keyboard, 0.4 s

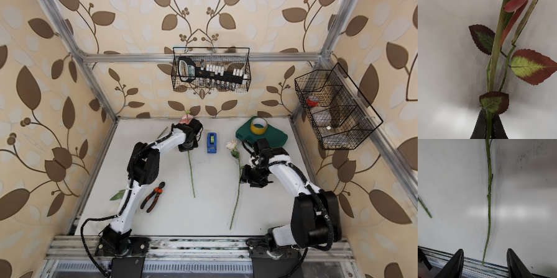R 151 786 375, -33 94 4, 93 33 -17, 47. L -136 874 637, -13 92 37, 96 2 28, 3. Camera 899, -1 78 62, 100 2 0

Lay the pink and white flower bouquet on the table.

L> a1 r51 s26 x3
